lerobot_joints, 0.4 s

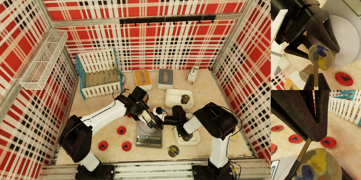R joints 32 114 32 63 -45 -12, 284 10 74, 20 95 -22, 98 -21 -1, 52. L joints -39 92 68 -38 11 103, 283 34 138, 24 -45 -86, -52 69 -50, 5. Camera -128 67 885, 62 3 -79, 1 -100 -3
{"right_j1.pos": 31.9, "right_j2.pos": 113.5, "right_j3.pos": 32.3, "right_j4.pos": 62.7, "right_j5.pos": -45.0, "right_j6.pos": -12.4, "right_grip.pos": 60, "left_j1.pos": -38.8, "left_j2.pos": 91.5, "left_j3.pos": 68.1, "left_j4.pos": -38.3, "left_j5.pos": 10.6, "left_j6.pos": 103.2, "left_grip.pos": 6}

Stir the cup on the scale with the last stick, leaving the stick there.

{"right_j1.pos": 31.9, "right_j2.pos": 113.5, "right_j3.pos": 32.3, "right_j4.pos": 62.7, "right_j5.pos": -45.0, "right_j6.pos": -12.4, "right_grip.pos": 56, "left_j1.pos": -39.5, "left_j2.pos": 90.2, "left_j3.pos": 68.6, "left_j4.pos": -38.2, "left_j5.pos": 9.2, "left_j6.pos": 103.6, "left_grip.pos": 0}
